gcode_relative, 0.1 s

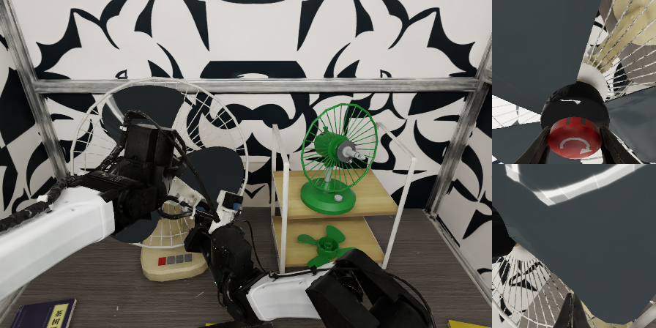R 520 109 184, 91 41 5, 37 -77 -51, 0. L 511 181 310, 91 15 -39, -40 60 -70, 49. Camera -52 6 671, 85 0 -52, 0 -100 0

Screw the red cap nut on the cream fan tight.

T2 G91 G1 X-1.8 Y-0.7 Z1.6 A-0.8 B0.0 C0.6 S69.7
